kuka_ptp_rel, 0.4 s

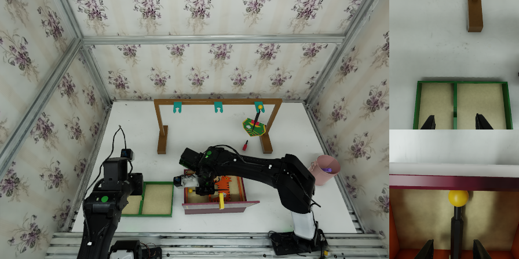R joints 56 116 90 -59 -3 -31, 218 33 69, 1 10 -99, 100 -6 1, 39. L joints -5 49 46 -49 0 0, 238 281 181, 63 -6 -78, -10 -100 0, 38. Camera -109 95 891, 61 -6 -79, -10 -99 0

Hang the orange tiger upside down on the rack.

R: PTP_REL {A1 0.05, A2 0.58, A3 -1.15, A4 1.68, A5 -0.01, A6 0.04}
R: GRIP(38.2)
L: GRIP(38.0)
